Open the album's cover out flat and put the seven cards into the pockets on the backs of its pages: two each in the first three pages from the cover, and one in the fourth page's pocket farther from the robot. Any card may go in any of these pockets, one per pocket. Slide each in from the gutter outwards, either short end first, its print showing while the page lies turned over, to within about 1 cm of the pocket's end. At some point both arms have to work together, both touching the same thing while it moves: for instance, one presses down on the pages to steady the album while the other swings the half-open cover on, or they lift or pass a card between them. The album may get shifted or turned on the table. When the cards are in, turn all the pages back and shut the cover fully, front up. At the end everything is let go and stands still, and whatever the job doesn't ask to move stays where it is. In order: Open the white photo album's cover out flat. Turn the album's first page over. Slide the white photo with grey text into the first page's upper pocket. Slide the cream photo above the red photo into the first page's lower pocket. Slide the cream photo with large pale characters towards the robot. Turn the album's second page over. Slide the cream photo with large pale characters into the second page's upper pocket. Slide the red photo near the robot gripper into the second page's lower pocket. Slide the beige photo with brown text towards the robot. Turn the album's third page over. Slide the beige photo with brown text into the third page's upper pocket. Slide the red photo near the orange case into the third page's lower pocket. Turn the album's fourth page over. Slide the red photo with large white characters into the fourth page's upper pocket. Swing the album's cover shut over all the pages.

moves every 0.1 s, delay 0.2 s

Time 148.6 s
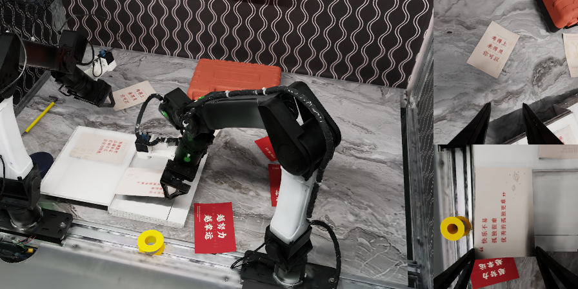C544 R472711440464593505521503598091 L419713517537584539582489444050

L472477499511511492500
L476478495511513492500
L475479491511515491500
L468482486510517490500
L473483489509513493500
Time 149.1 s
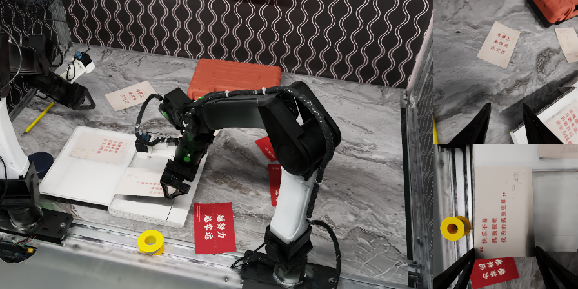C544 R472711440464593505521503598091 L406712513550578538574485434050

L478487487509515492500
L477488486509517491500
L468489485509518489500
L476487491509513492500
L488495485509515491500
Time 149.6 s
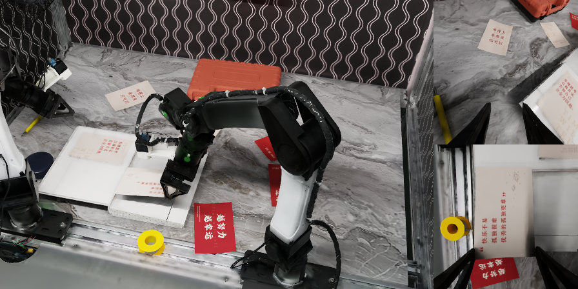C544 R472711440464593505521503598091 L392714507562571533563480425050

L497502479509517490500
L496508478507516489500
L497509482507512491500
L502503488508509493500
L505500492507507495500
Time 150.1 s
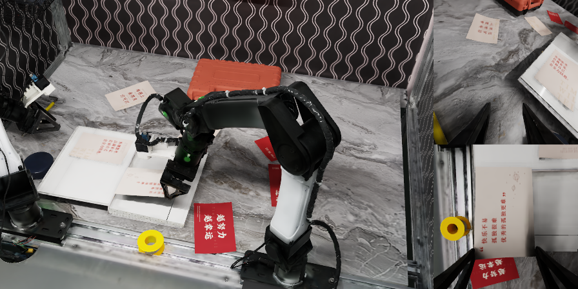C544 R472711440464593505521503598091 L387722499574563524547477415050

L505501492505504495500
L503500494503502496500
L503499496503500496500
L501498500503499497500
L501498501503499498500
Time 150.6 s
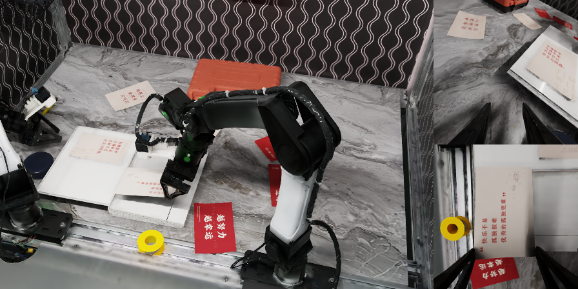C544 R472711440464593505521503598091 L390725495578559520539479411050

L501499502503498498500
L502499501503498498500
L502499501502498498500
L501496503502498498500
L499494505502498498500
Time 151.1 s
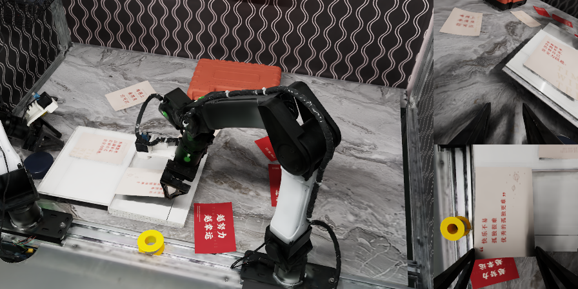C544 R472711440464593505521503598091 L391728493578559521539479410050

L499492505501498498500
L499491505501498498500
L499491505501498498500
L499491504501498498500
L499492504
L499492504
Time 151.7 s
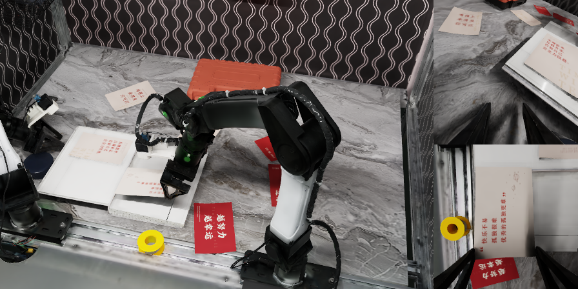C544 R472711440464593505521503598091 L391729493578558522539480410050

L499493503
L499494502
L499496501
L500497501
L499498501
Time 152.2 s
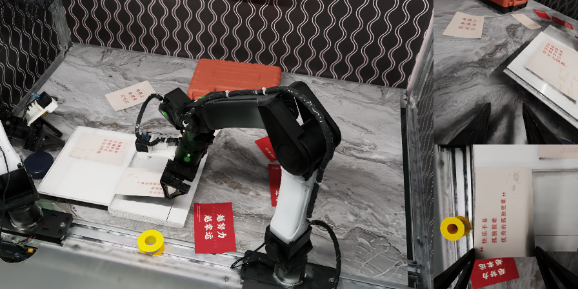C544 R472711440464593505521503598091 L391727494579557522540480410050

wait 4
R498502501
R496504502500500501500
R494505503
R493507504
R492509503
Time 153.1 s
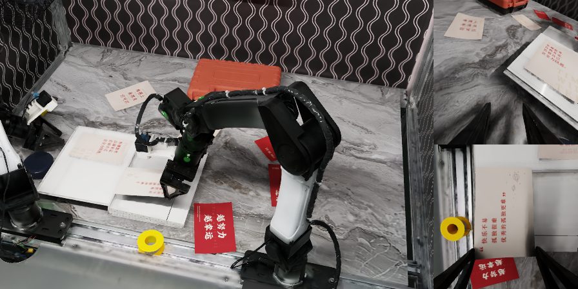C544 R472711440464593505521502598091 L391727494579557522540480410050

R492511503
R492510503
R492510503
R492509503
R492510503
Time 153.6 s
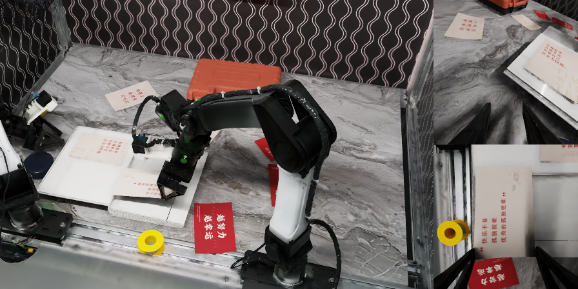C544 R470713440463593505520503598091 L391727494579557522540480410050

R492510504
R493510504
R493510504
R493511504
R492511504
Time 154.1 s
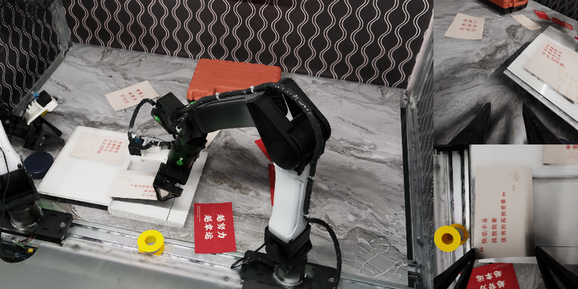C544 R468715441463593505520503598091 L391727494579557523540480410050

R491510504
R491509504
R491509504
R492509504
R492509504
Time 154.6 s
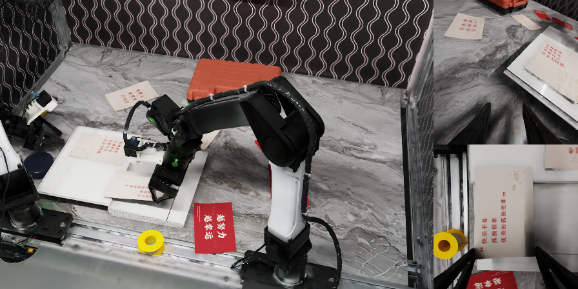C544 R464716441462593505520503598091 L391727494579557523540480410050

R492509503
R491510503
R491510503
R491510503
R494509502
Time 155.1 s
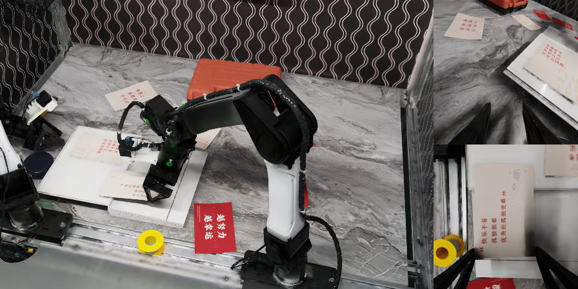C544 R461717442463593505520502598091 L391727494579557523540480410050

R497508501
R499508501
R499508501
R499508501
R499508501
R499507500
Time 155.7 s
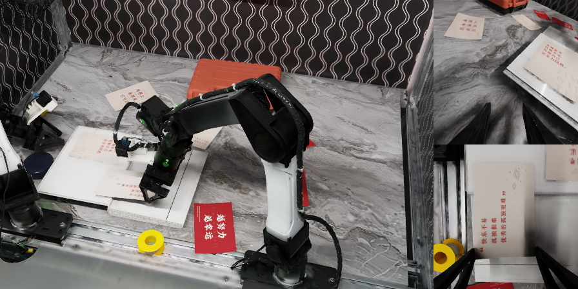C544 R460718443463593506520502598091 L391727494579557523540480410050

R500504500
R500502500
hold
hold
hold
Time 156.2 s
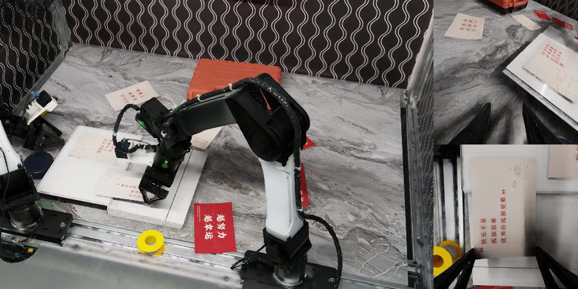C544 R459719443463593505520502598091 L391727494579557523540480410050

hold
R498501500
R496501501
R494501501
R493501501
R492500501
R491499501
R490499501
R490499500
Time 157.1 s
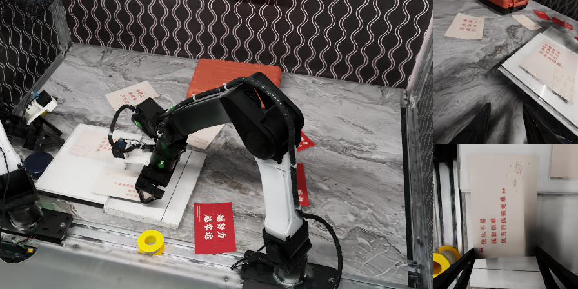C544 R457720444464593505522503598091 L391727494579557523540480410050

R491499500
R491499499
R491499500
R491499499
R491499499
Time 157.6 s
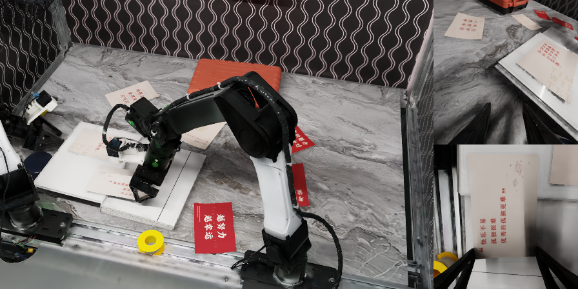C544 R454720445464593506523503597091 L391727494579557523540480410050

R491499499
R492499499
R492499499
R492499499
R492499499
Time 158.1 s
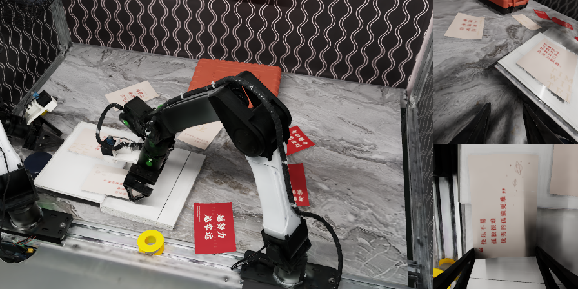C544 R450720446464593506523503597091 L391727494579557523540480410050

R491499499
R491499499
R492500499
R491500499
R492500499
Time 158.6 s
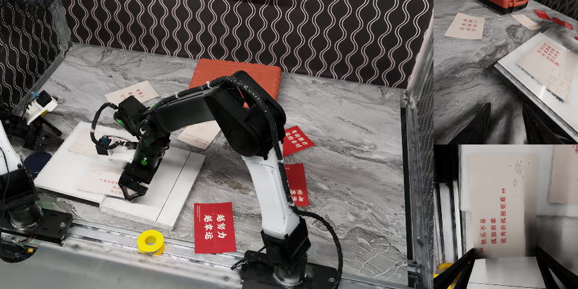C544 R447720447464593506523503597091 L391727494579557523540480410050

R492500499
R492499499500497501500
R492499499
R493499499
R491499499
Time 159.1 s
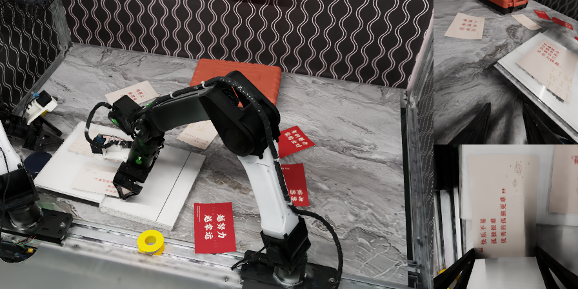C544 R444720448463593506523503597091 L391727494579557523540480410050

R491499498
R491499498
R491499498
R491499498
R492499498
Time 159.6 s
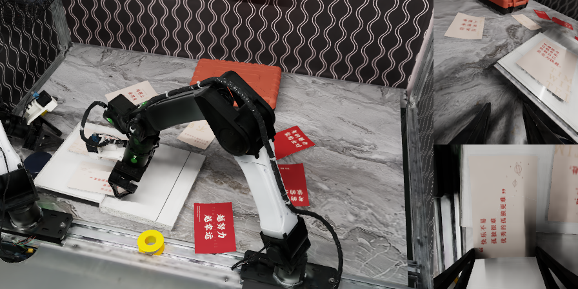C544 R441720448463593506522503597091 L391727494579557523540480410050

R491499498
R491500498
R492500498
R491500498
R491499498
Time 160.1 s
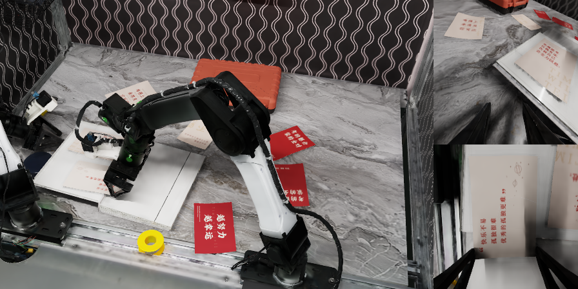C544 R438720449463593506522503597091 L391727494579557523540480410050

R492500498
R491500498
R491500497
R492500497
R491500497
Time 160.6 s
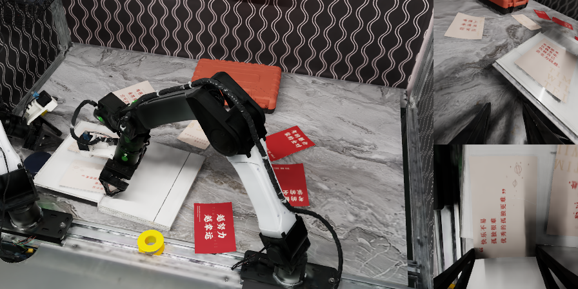C544 R436720450463593506523503597091 L391727494579557523540480410050

R491500497
R492500497
R494500496
R497500495
R498500495
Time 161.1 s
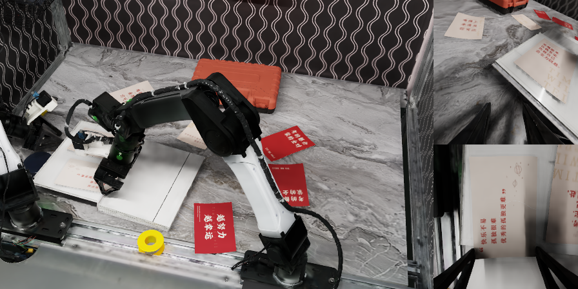C544 R433720451463593506523503597091 L391727494579557523540480410050

R498500495500497500500
R498500495500497500500
R498500495
R499500495
R499500496
R500500498
hold
